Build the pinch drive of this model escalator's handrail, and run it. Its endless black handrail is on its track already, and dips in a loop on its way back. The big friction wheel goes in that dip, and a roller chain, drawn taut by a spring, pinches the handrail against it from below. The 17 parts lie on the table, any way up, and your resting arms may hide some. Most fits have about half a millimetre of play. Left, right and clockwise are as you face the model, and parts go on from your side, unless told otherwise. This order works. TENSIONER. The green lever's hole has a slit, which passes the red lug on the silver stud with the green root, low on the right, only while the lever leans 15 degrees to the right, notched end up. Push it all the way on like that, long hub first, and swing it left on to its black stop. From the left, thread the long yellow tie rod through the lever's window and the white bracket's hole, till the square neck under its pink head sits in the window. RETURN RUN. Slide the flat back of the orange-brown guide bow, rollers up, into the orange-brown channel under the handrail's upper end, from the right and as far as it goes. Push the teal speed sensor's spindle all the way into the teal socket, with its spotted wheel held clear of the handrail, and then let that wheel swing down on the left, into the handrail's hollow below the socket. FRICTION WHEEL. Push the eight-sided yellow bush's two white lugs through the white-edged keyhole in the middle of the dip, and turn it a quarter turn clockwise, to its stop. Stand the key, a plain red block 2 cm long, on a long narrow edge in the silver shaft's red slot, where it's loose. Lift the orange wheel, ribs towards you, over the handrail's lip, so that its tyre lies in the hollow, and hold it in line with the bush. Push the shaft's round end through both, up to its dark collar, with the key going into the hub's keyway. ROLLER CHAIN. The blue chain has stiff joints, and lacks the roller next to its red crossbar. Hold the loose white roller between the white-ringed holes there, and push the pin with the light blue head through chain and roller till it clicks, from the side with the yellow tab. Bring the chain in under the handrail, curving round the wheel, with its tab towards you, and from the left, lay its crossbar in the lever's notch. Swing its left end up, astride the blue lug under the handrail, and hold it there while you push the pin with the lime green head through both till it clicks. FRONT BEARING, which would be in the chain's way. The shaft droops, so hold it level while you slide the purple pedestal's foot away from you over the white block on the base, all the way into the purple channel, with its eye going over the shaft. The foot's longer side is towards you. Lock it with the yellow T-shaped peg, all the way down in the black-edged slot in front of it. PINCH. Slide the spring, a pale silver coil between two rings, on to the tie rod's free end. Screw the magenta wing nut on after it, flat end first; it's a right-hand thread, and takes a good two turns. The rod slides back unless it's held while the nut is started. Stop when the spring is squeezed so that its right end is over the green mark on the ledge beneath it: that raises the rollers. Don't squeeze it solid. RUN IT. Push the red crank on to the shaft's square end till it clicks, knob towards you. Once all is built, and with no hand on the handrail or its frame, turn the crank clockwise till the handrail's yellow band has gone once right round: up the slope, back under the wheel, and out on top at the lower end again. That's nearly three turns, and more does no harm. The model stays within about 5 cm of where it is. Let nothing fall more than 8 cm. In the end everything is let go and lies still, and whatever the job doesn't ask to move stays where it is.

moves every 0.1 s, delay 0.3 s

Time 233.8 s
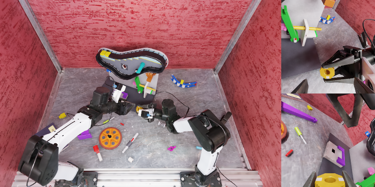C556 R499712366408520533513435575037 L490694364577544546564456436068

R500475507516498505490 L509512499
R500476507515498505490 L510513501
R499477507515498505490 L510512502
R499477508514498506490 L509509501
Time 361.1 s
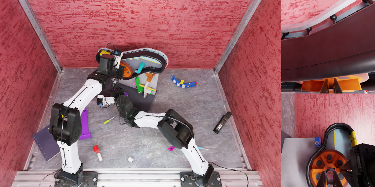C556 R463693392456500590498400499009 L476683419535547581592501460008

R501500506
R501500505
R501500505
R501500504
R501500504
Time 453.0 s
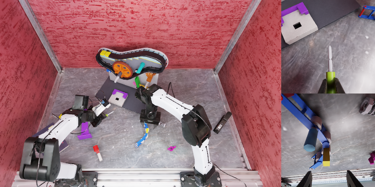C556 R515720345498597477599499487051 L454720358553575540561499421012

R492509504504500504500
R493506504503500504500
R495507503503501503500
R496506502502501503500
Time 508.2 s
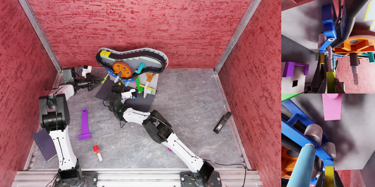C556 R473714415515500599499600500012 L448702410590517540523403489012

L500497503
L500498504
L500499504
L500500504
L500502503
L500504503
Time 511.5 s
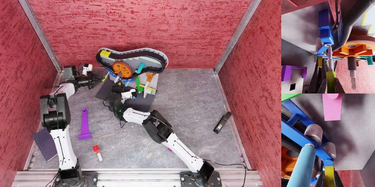C556 R473714415516501599500600499012 L449700413590516540523403489012

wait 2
L496501498
L493501496
L492502493
L491502490500500501490
L492502487
L492502485500502501490
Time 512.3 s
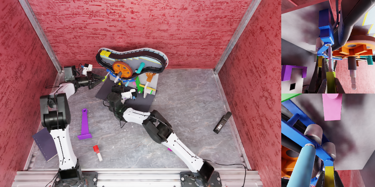C556 R473714415515501599500600500012 L449700413590516540522403489012

L491500484
L490497483
L494494487
L499492490502502499490
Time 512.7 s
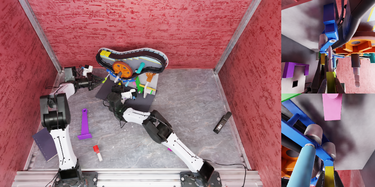C556 R473714415515501599500600500012 L449702411591518539523403490012

L501488493502502499490
L500487495503502499490
L499487497503502499490
L499487498503502499490
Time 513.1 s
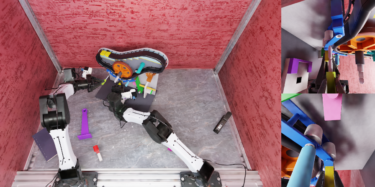C556 R473714415515500599500600500012 L448705410590519538524403491012

L499487499503502499490
L500490499
L500493498
L501495498
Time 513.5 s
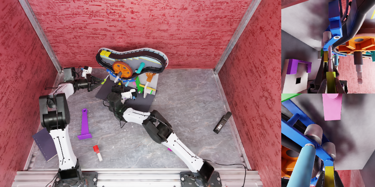C556 R473714415515500599500600500012 L448704410590519538525404490012

L502497498
L502497498
L502498498
L501498497
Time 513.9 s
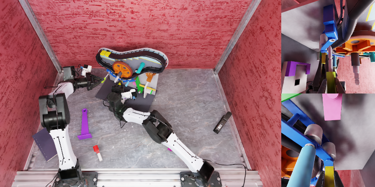C556 R473714415515500599500600500012 L447702411590519539525404489012

L501498497
L500498497
L500498496
L501498497
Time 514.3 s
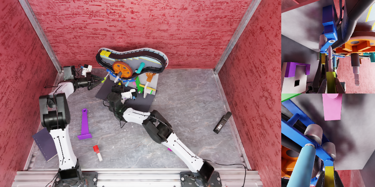C556 R473714415515500599500600500012 L448702411590519538525404488012

L501498497
L500498497
L500498498
hold
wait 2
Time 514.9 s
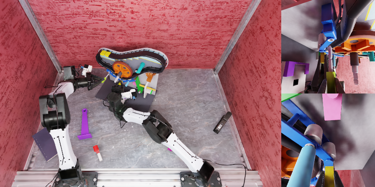C556 R473714415515500599500600500012 L448702411591518537524404489012

hold
L499499501501499500490
L500498502501498500490
L500498503
L500498503500497500490
L500499502
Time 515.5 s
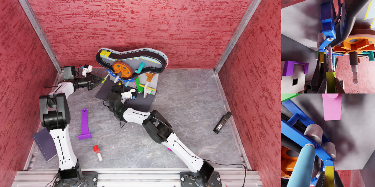C556 R473714415515500599500600500012 L448701411591517537523403488012

L501500502
L501499502
L501499502
L501500502
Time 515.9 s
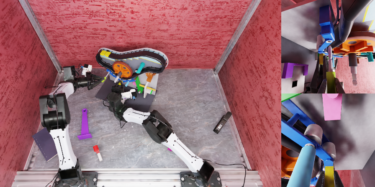C556 R473714415515500599500600500012 L448701411591517538523403488012

L501500502
L502500502
L502500503
L502500503
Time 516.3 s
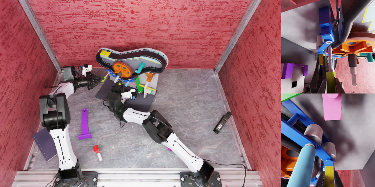C556 R473714415515500599500600500012 L448701412591516538522403488012

L502500502
hold
hold
L501500502
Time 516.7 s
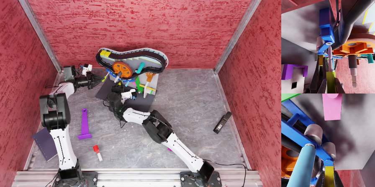C556 R473714415515500599500600500012 L448701412591517539523403488012

L501500502
L501500502
L501500502
L501499502
L500499502
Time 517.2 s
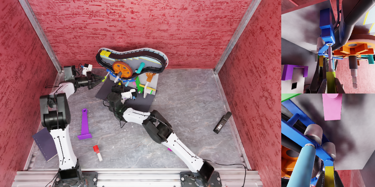C556 R473714415515500599500600500012 L448701413590517539523403489012

L500499502
L501499502
L500499503
L501499503
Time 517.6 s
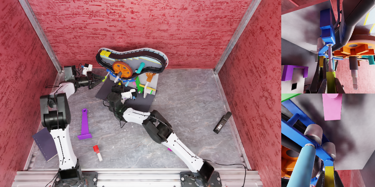C556 R473714415515500599500600500012 L449701413590517539524403489012

L501500502
L502502501
L501502501
L501502502
L502502502
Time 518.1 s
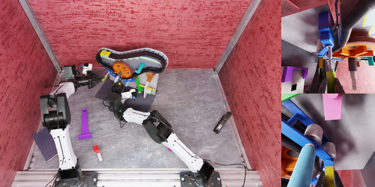C556 R473714415515500599499600500012 L449700413590518540524404488012

L502502502
L502501501
L502501501
L501501501
L502501502
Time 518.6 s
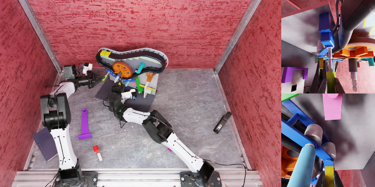C556 R473714415515500599499600500012 L449700414590518540524404489012

L502501501
L501501501
L501501501
L502502501
L502501502
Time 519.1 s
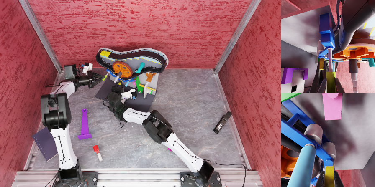C556 R473714415515500599499600500012 L449701414590518540524404489012

L502501502
L502501503
L502501504
L503500505501499501490
L503500506
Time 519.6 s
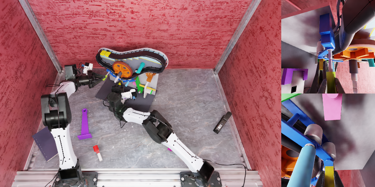C556 R473714415515500599500600500012 L449701415590517539523403489012

L503500506
L503500507
L504500508
L504500509
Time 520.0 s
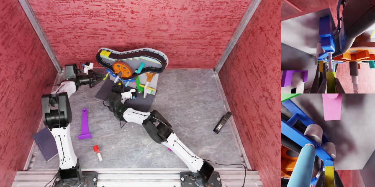C556 R473714415515501599500600500012 L450701416590518540524404489012

L503500506
L503500507
L503499507
L503500507
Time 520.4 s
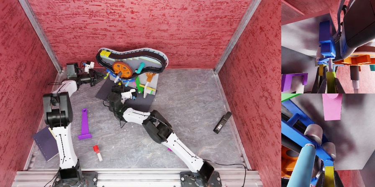C556 R473714415515500599500600500012 L451701418590518540524404488012

L503499507
L503499507
L504499507
L500500500500500500490
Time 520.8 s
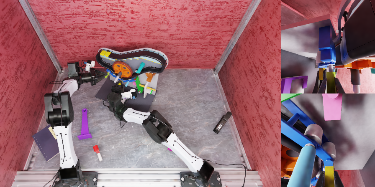C556 R473714415515501599500600499012 L452701420590518540524404488012

hold
hold
hold
R500500500500500501514
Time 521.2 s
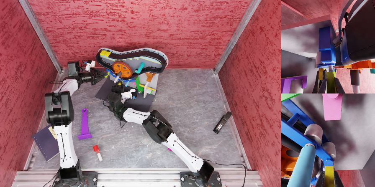C556 R473714415515500599500600500012 L452701420591517539523403489012

R501499500500501501512
R501500500500501501509
R507500502500504500500
R513500505500505500500
R513500505500505500500
R511500505500504500500
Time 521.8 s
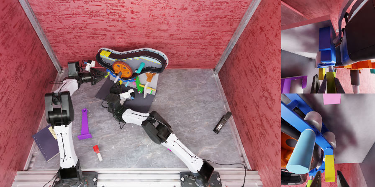C556 R469714413511500599499600500023 L452701420591517539523403489012

R510501504500504500500
R508501503500503500500
R504501501
hold
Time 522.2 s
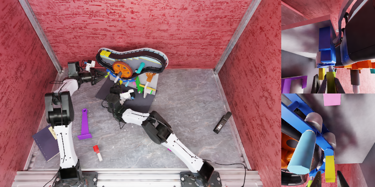C556 R470714413512500599499600500023 L452701420591517539523403489012

hold
R498501499 L499500498
R498501499 L499500498
L499500498
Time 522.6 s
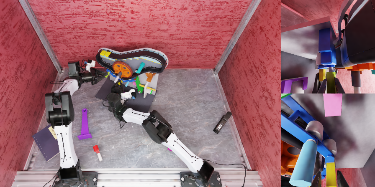C556 R472713414515500599499600500023 L452701421590517540524404488012

L501500499
L502500500499499499490
L502500500
L502500500
L503500501
L503501501
L503501501
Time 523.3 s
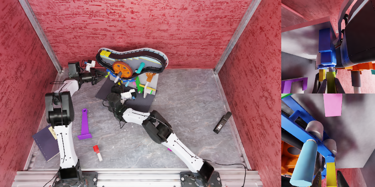C556 R472713414515500599499600500023 L452701421590517540523404487012

L504501501
L504501501
L503501501
L503501501
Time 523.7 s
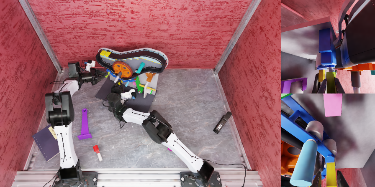C556 R472713414515500599499600500023 L452701421590516540523403488012

L503501501
L503501501
L503501501
L502501502500499500490
L501500502
L502500503
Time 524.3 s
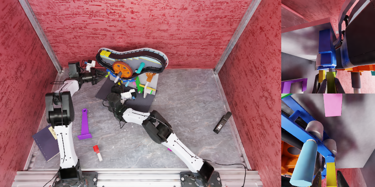C556 R472713414515500599499600500023 L452701421590517541523404488012

L503500504
L503500505
L503500505
L503500506
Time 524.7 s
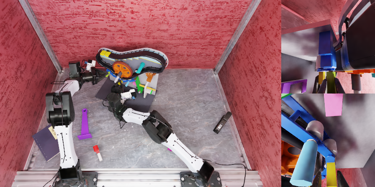C556 R472713414515500599499600500023 L453701422589517542524404489012

L503500506
L503500506
L503500506
L503500506
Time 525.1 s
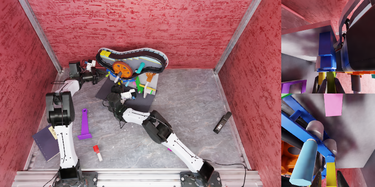C556 R472713414515500599499600500023 L453701422589517542524403490012

L503500506
L503500506
L500500500500500500490
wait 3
L500500500500500500514
L500500500500500500513
L500500500500500500511
L498500500
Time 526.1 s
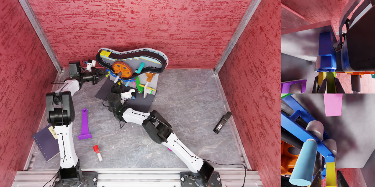C556 R472713414515500599499600500023 L453701422589517542524403490013

L494500501
L494500501
L495500501
L497500500
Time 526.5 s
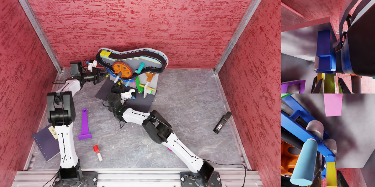C556 R472713414515500599499600500022 L455701422589518541524403490023

L498500500
L498500500
L498500500
L498500500
hold
R498501491 L492499498
R496501483 L486498497
R495501476 L483497495
R494497471 L484496493
R492493468 L487494492
R492493467 L490491491
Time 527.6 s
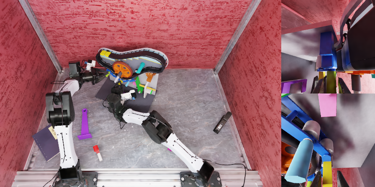C556 R472715413515500599499600500023 L451701422589518542524403490024

R502489473500499499478 L490489490
R515478482501498501478 L489487490
R524465489503497503493 L494485492
R524457493505496505500 L498483494503501500500
